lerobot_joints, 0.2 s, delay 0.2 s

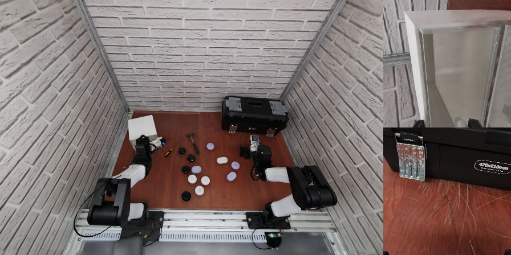R joints 5 87 22 42 2 -2, 385 -281 79, 91 4 -42, 7 -100 5, 88. L joints -1 77 27 29 -20 84, 384 348 137, 88 31 -35, -33 -11 -94, 33. Camera -121 81 877, 63 -1 -78, 0 -100 2
{"right_j1.pos": 5.2, "right_j2.pos": 87.0, "right_j3.pos": 21.8, "right_j4.pos": 41.5, "right_j5.pos": 1.6, "right_j6.pos": -1.8, "right_grip.pos": 100, "left_j1.pos": -1.0, "left_j2.pos": 76.9, "left_j3.pos": 27.1, "left_j4.pos": 28.7, "left_j5.pos": -19.7, "left_j6.pos": 83.5, "left_grip.pos": 38}

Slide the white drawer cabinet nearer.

{"right_j1.pos": 5.2, "right_j2.pos": 87.0, "right_j3.pos": 21.8, "right_j4.pos": 41.5, "right_j5.pos": 1.6, "right_j6.pos": -1.8, "right_grip.pos": 100, "left_j1.pos": -15.1, "left_j2.pos": 66.7, "left_j3.pos": 23.9, "left_j4.pos": 10.5, "left_j5.pos": -49.9, "left_j6.pos": 66.9, "left_grip.pos": 25}
